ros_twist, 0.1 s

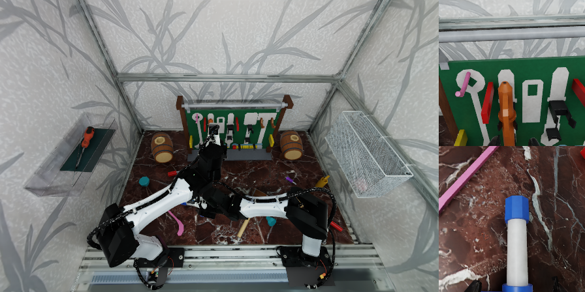R 203 146 69, 33 64 -69, 95 -21 25, 51. L 374 82 355, 100 1 -7, 0 -100 -3, 19. Camera -116 67 883, 64 -1 -77, -1 -100 1

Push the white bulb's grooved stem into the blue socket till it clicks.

right_twist: {linear: {x: 0.043, y: 0.075, z: -0.066}, angular: {x: -0.03, y: -0.02, z: 0.00}}
right_gripper: {position: 0.050}
left_twist: {linear: {x: 0.000, y: 0.000, z: 0.000}, angular: {x: 0.00, y: 0.00, z: 0.00}}
left_gripper: {position: 0.020}
